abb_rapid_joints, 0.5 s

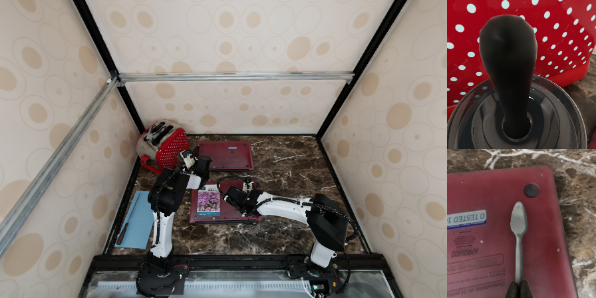R joints 58 104 65 -39 32 59, 265 -50 62, 54 -13 -83, -11 -99 8, 5. L joints -20 122 62 23 -57 -31, 484 277 62, 70 64 -33, 67 -74 -3, 63. Camera -105 66 907, 63 0 -77, 0 -100 0
T_ROB_R: MoveAbsJ [58.0,103.6,65.0,-38.8,31.9,58.8], vmax, fine, tool0;
T_ROB_R: g_MoveTo 5.2;
T_ROB_L: MoveAbsJ [-19.6,122.1,61.5,23.1,-57.4,-31.2], vmax, fine, tool0;
T_ROB_L: g_MoveTo 63.5;

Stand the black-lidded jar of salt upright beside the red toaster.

T_ROB_R: MoveAbsJ [58.4,104.6,63.7,-32.3,31.5,60.1], vmax, fine, tool0;
T_ROB_R: g_MoveTo 0.0;
T_ROB_L: MoveAbsJ [-19.3,123.7,62.2,24.4,-60.3,-33.0], vmax, fine, tool0;
T_ROB_L: g_MoveTo 50.0;
